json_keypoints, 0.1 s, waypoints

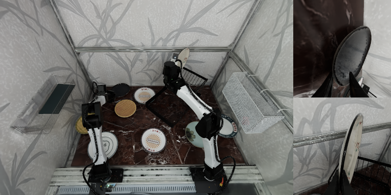R 580 -119 372, 95 -31 -11, -31 -95 -6, 6. L 603 344 31, 69 -25 -68, 64 -22 74, 28. Camera -120 65 883, 64 0 -77, -1 -100 0
{"right": {"points": [466.6, -82.4, 386.0, 584.1, -106.9, 373.0, 576.0, -131.2, 371.4]}, "left": {"points": [519.9, 374.1, 112.3, 618.4, 338.7, 48.9, 587.5, 349.5, 13.3]}}

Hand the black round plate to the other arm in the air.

{"right": {"points": [469.0, -82.6, 365.1, 586.0, -108.4, 353.3, 579.9, -127.4, 352.1]}, "left": {"points": [523.4, 372.2, 109.0, 613.6, 338.5, 36.7, 601.0, 343.0, 21.7]}}
